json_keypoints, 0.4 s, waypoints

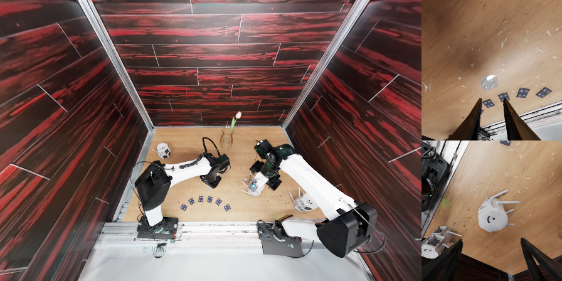R 205 -216 164, -1 -1 -100, 74 68 -2, 94. L 208 46 68, 0 1 -100, -50 -86 -1, 36. Camera -58 26 795, 63 4 -78, 5 -100 -1
{"right": {"points": [206.3, -214.0, 284.2, 163.4, -254.2, 165.1, 247.2, -176.9, 163.4]}, "left": {"points": [208.0, 44.7, 188.5, 193.9, 22.0, 68.2, 222.1, 70.1, 68.7]}}

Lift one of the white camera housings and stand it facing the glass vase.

{"right": {"points": [216.3, -218.0, 235.8, 172.9, -255.9, 116.1, 259.6, -181.8, 115.6]}, "left": {"points": [202.5, 55.2, 164.2, 197.9, 37.3, 44.1, 207.2, 75.5, 44.4]}}
